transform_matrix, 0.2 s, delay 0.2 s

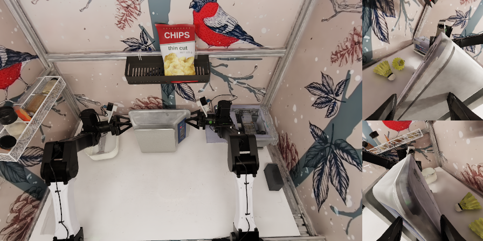R 534 -131 182, 13 99 -4, 93 -14 -35, 48. L 529 162 169, 23 -97 -5, -88 -23 41, 65. Camera -125 -85 900, 67 -1 -74, -3 -100 -1
right matrix: 0.348 0.928 0.132 0.534 -0.012 -0.136 0.991 -0.131 0.937 -0.346 -0.036 0.182; gripper: 0.048
left matrix: 0.407 -0.883 0.232 0.529 0.046 -0.234 -0.971 0.162 0.912 0.406 -0.054 0.169; gripper: 0.065

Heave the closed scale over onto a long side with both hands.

right matrix: 0.376 0.898 0.229 0.549 -0.037 -0.232 0.972 -0.143 0.926 -0.374 -0.054 0.176; gripper: 0.047
left matrix: 0.372 -0.885 0.280 0.535 0.056 -0.280 -0.958 0.170 0.926 0.372 -0.055 0.172
